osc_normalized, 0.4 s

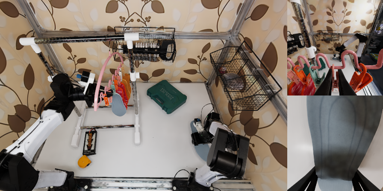R 247 -390 15, 13 3 -99, 18 -98 0, 71. L 295 87 398, 7 -100 -1, -100 -7 1, 14. Camera -120 -65 887, 64 1 -77, 1 -100 0

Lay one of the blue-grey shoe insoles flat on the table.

[0.002, 0.000, 0.002, 0.002, 0.001, 0.003, -0.45, 0.000, 0.000, 0.000, 0.000, 0.000, 0.000, 0.84]
